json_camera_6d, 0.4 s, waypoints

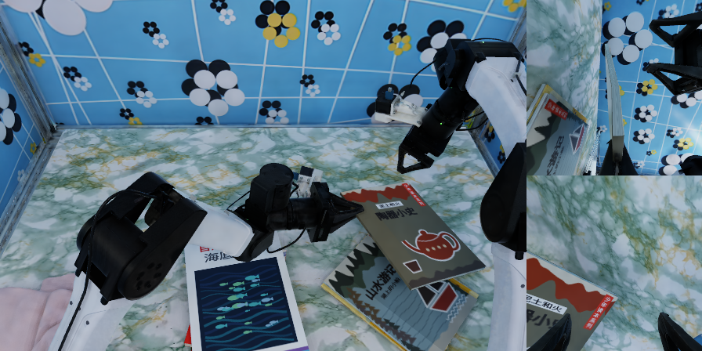R 294 -41 804, -20 53 82, 56 -63 55, 79. L 175 65 766, 97 -4 22, 12 -74 -66, 4. Camera 716, 0 -68 -73
{"right": {"position": [0.294, -0.041, 0.804], "rotation": [-0.806, -0.567, 0.168, 0.555, -0.628, 0.545], "gripper": 0.079}, "left": {"position": [0.175, 0.065, 0.766], "rotation": [-0.192, -0.670, 0.717, 0.119, -0.741, -0.661], "gripper": 0.004}}

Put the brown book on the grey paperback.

{"right": {"position": [0.299, -0.036, 0.801], "rotation": [-0.787, -0.589, 0.183, 0.582, -0.612, 0.536], "gripper": 0.072}, "left": {"position": [0.187, 0.096, 0.726], "rotation": [0.022, -0.710, 0.704, 0.077, -0.700, -0.709], "gripper": 0.000}}
